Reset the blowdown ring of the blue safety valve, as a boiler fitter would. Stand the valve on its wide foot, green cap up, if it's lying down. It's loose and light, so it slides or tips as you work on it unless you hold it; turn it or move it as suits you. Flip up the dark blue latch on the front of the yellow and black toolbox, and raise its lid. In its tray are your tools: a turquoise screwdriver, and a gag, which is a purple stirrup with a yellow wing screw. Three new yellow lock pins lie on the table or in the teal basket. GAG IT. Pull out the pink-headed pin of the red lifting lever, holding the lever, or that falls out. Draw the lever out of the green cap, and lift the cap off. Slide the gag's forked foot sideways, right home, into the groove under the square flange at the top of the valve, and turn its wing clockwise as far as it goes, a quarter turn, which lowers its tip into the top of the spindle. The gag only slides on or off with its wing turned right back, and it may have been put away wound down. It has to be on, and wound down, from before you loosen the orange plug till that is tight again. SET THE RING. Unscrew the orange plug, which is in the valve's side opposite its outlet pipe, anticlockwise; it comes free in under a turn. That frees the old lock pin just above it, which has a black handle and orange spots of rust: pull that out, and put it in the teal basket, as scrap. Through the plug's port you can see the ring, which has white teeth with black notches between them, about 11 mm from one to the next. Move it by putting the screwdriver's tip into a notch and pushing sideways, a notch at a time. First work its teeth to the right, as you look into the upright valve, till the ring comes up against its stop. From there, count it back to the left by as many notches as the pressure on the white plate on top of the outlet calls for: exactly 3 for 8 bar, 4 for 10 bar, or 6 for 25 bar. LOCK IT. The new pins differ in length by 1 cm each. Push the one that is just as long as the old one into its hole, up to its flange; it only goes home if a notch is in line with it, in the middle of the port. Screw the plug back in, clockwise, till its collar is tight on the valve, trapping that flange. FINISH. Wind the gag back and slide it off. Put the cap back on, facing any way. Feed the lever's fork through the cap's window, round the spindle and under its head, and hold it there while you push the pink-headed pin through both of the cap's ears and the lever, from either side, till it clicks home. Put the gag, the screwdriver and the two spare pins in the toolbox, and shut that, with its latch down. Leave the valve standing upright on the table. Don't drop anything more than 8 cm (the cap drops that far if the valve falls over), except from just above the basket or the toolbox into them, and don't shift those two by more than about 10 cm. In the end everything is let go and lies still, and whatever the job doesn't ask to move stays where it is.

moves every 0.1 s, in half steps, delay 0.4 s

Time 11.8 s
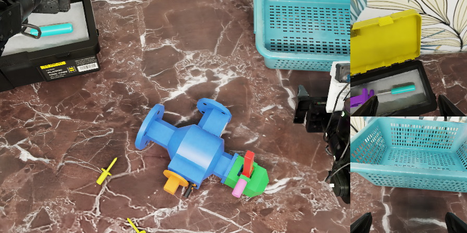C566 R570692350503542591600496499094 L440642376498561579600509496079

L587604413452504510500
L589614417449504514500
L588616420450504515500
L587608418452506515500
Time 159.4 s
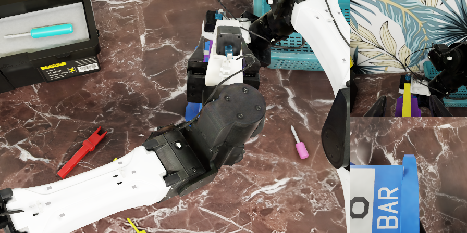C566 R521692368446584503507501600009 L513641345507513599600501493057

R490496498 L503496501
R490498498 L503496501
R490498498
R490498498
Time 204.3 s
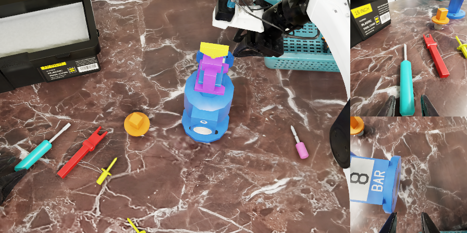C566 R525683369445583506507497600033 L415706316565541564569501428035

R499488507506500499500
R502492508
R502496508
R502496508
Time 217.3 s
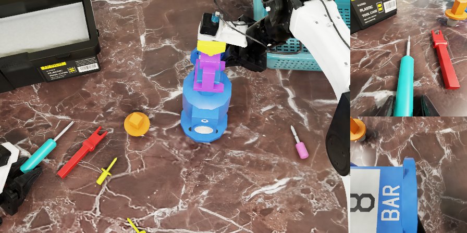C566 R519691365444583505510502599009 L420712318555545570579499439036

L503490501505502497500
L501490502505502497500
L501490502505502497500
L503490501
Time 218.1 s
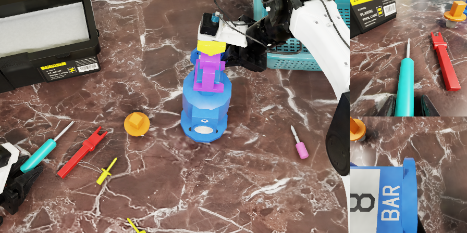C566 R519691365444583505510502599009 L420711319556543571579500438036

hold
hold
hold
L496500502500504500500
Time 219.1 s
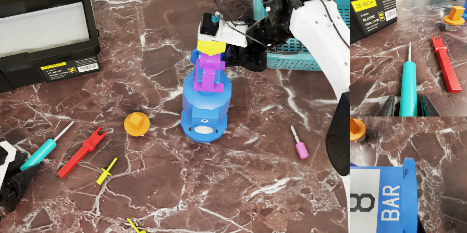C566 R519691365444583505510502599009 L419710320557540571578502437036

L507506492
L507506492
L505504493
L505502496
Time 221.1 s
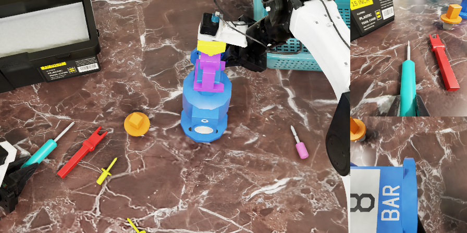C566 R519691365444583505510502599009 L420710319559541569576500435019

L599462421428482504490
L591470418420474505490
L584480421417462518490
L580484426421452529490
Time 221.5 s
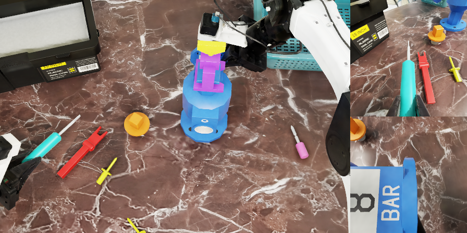C566 R519691365444583505510502599009 L429694316560545567573504432019

L576496437431436547490
L567500454447422561490
L563506474483410566490
L565502491518406565490
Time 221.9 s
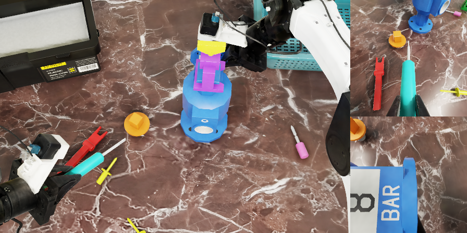C566 R519691365444583505510502599009 L452684302561565546569486429019

L562496503557410544490
L567480514584420522490
L562474523599436494490
L566468526605452474490
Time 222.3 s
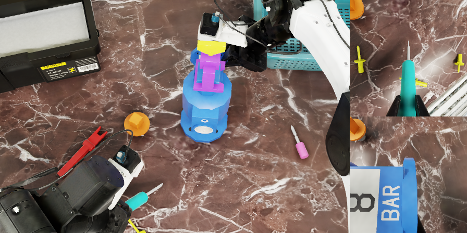C566 R519691365444583505510502599009 L474687287530591527581490443019

L565460529604468454490
L573454527601482438490
L566454526589490437490
L559456520579494442490
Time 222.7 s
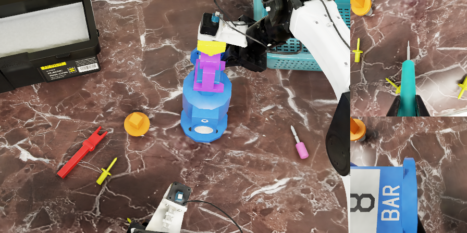C566 R519691365444583505510502599009 L487692281502583556592520466019

L545450534559494456490
L530448543542494468490
L517450567530494479490
L511452586524494486490
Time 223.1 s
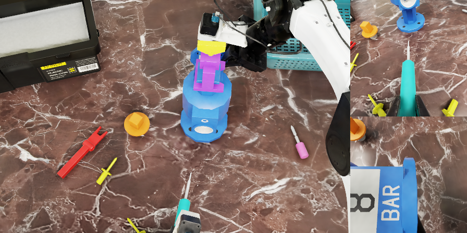C566 R519691365444583505510502599009 L496694281513554583596513477019

L509450569521494488490
L515448540518496487490
L516452515514498489490
L508460507511498490490
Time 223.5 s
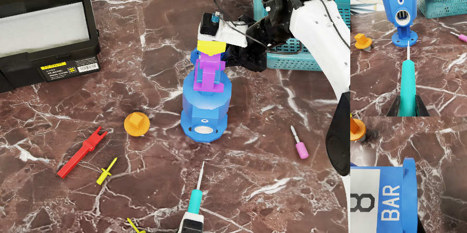C566 R519691365444583505510502599009 L500694286518541589597506477019

L503462505511496490490
L501464506511494490490
L498468505509494491490
L496476506509494496490
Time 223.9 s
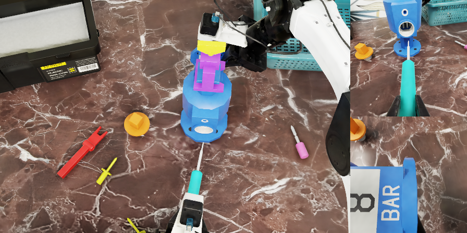C566 R519691365444583505510502599009 L501692293518538591597506478019

L497484504507496497490
L499490503
L500496500
hold
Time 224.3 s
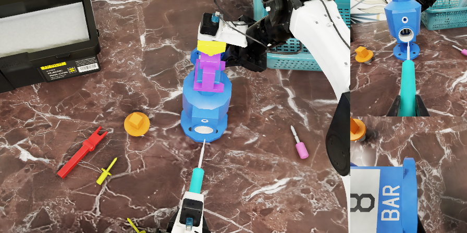C566 R519691365444583505510502599009 L501689293519535592598503479019

hold
hold
hold
L501510506
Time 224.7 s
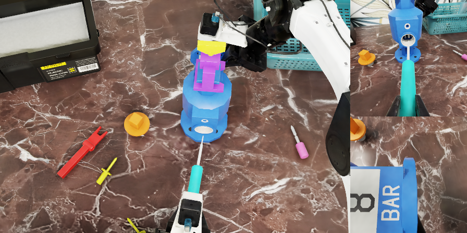C566 R519691365444583505510502599009 L501688293518532593598503480019

L501518511
L506518522500498500490
L510520531498494501490
L512520539498490501490
L517520540498490501490
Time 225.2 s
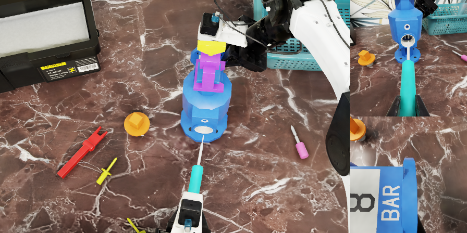C566 R519691365444583505510502599009 L502687293518532593598502480019

L518516533498492501490
L517516530498494501490
L513516523
L511518519497496504490
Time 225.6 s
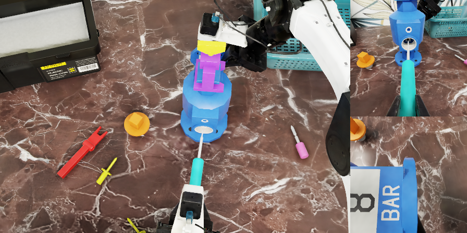C566 R519691365444583505510502599009 L502688297515530594599500484019

L509518514
L507518510
L501520506
L501520506
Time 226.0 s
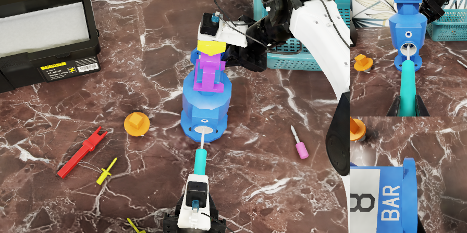C566 R519691365444583505510502599009 L504688301512530595599499487019

L501518506
L500518504
L499514503
L500510500
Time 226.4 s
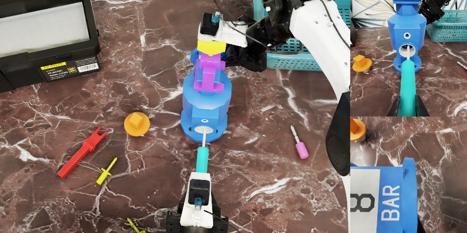C566 R519691365444583505510502599009 L505688302512530595599498488019

L502506499
hold
hold
hold
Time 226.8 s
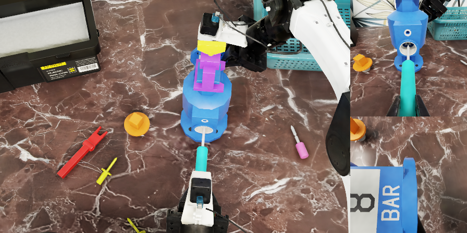C566 R519691365444583505510502599009 L505689303510530595599501489019

hold
hold
L502504508499498498490
L504508513
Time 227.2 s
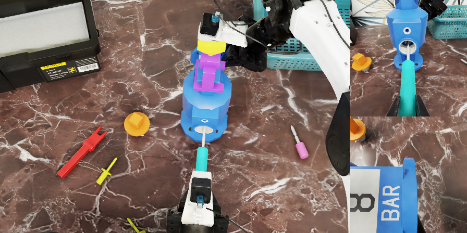C566 R519691365444583505510502599009 L505690303511531594599501488019

L503506512
L503502507
L505496502
L504496500
L504496500
L504496500
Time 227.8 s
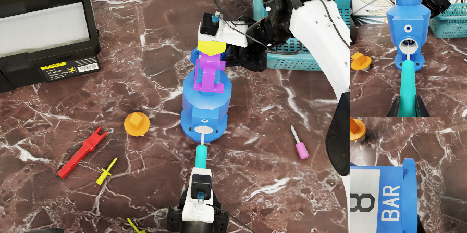C566 R519691365444583505510502599009 L505691304509532594599501490020

L504498500
L503498501
hold
hold
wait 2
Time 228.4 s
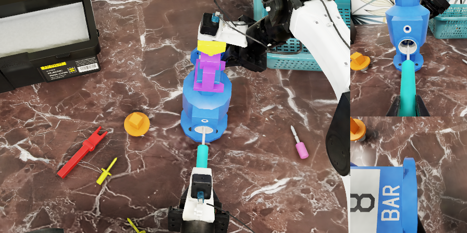C566 R519691365444583505510502599009 L506691304510532594599500489020

L499500503
L500500504500498500490
L501500506
L503500505
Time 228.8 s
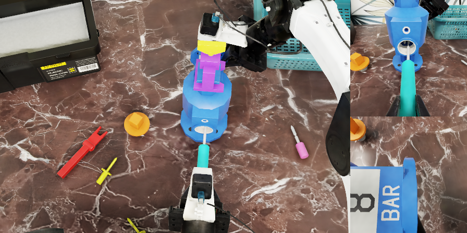C566 R519691365444583505510502599009 L506691305510532594599499489019

L503498505502498499490
L501498506
L503498505
L502498504
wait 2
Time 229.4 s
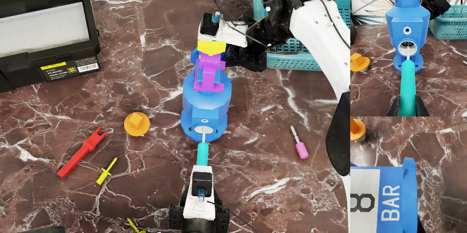C566 R519691365444583505510502599009 L506691305510532594599500490020

hold
hold
hold
L504496500
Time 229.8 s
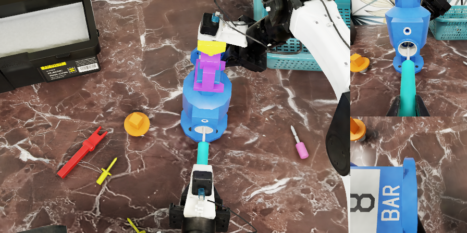C566 R519691365444583505510502599009 L506691306509531595600499490020

L512496501
L515496499
L518496496
L518496496
L520496495497502495490
L521496497499502494490
L519496498499502494490
L517496498499502494490
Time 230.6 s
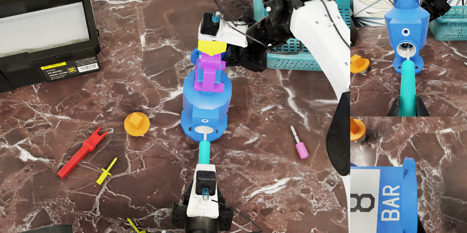C566 R519691365444583505510502599009 L507691306508530595600501492020

L514496497497502495490
L514496497497504495490
L514496497497504493490
L514496497498504492490
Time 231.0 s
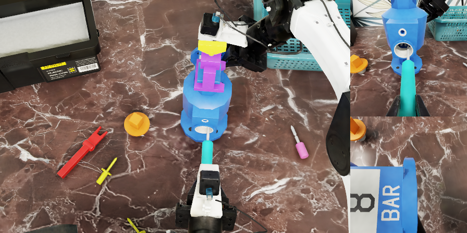C566 R519691365444583505510502599009 L508691306507530595600501492020

L514496497498504492490
L513496498497504495490
L513496498497504495490
L510498497
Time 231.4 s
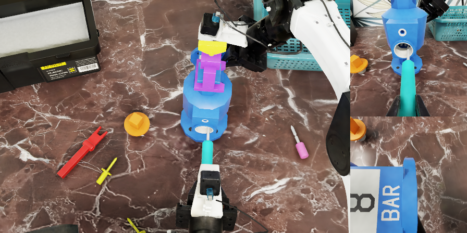C566 R519691365444583505510502599009 L508691306507530595600501492020

L508496498
L501496488
L494496478499506498490
L484496472498508501490
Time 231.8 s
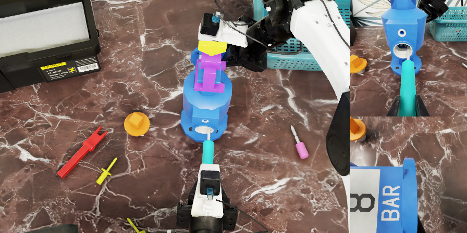C566 R519691365444583505510501599009 L509691306508530595600500492020

L476496465498510501490
L470496470497508504490
L467500483498504505490
L469504500499498507490
L469506510500494509490
L472504516500494509490
L476504514500494509490
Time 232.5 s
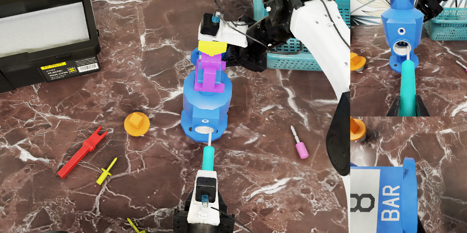C566 R519691365444583505510501599009 L508690303513531594599497487019

L477504511502494508490
L477502507502494508490
L478502504503494510490
L478502504503494510490
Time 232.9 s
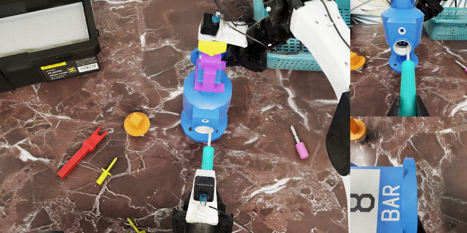C566 R519691365444583505510502599009 L508690303513532594599496488020

L478504504503496510490
L475506503503496510490
L475506503503496510490
L477506502503496510490
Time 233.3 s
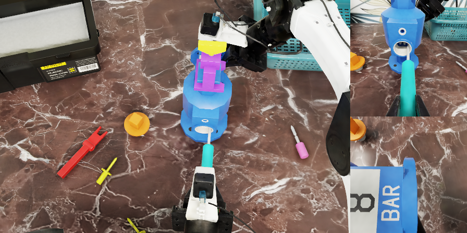C566 R519691365444583505510502599009 L508690304513532594599495488019

L479504502502496508490
L485500501503496505490
L489496501
L492496502
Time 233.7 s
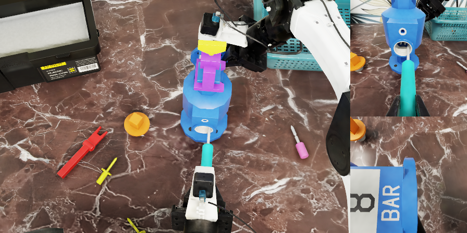C566 R519691365444583505511502599009 L507690304512532594599496488020

L494496501
L496496502
L500494500
L503494501
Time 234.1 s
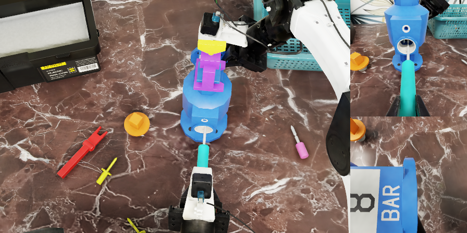C566 R519691365444583505511502599009 L506691305510532594599500489020

L504496500
hold
hold
hold
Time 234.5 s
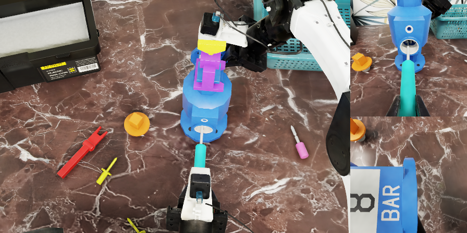C566 R519691365444583505511502599009 L505691305509531595599501490020

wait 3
L505500502
L509500505
L510500506
L510500506
L510502506499498498490
L508504507
L507506505
L503512501
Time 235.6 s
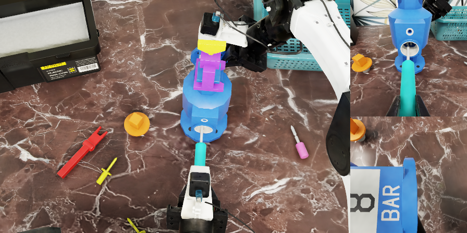C566 R519691365444583505511502599009 L505690305509531595600500491019

L505512497
L511512495
L514512493500504504490
L516512492500504504490
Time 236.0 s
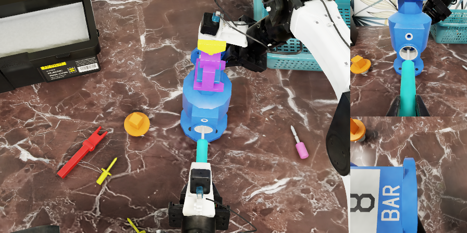C566 R519691365444583505511502599009 L506689306509530595600497492020

L516512492499504503490
L521510492
L524510495
L529510495498506501490
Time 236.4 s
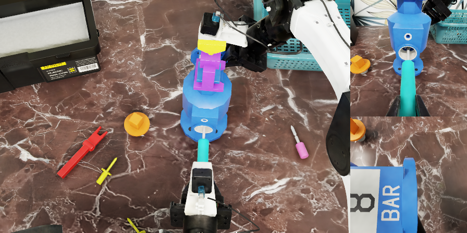C566 R519691365444583505511502599009 L506689306508530595600497492019

L526508494497506499490
L526508494496508497490
L524506495496508497490
L524506495496508497490
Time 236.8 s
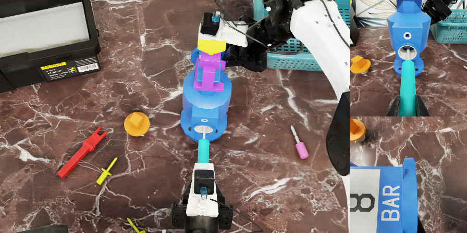C566 R519691365444583505511502599009 L507690306507529595600499493020

L524506495496508497490
L524508495495508498490
L522506494496508497490
L517506494496506497490
L511506495497504499490
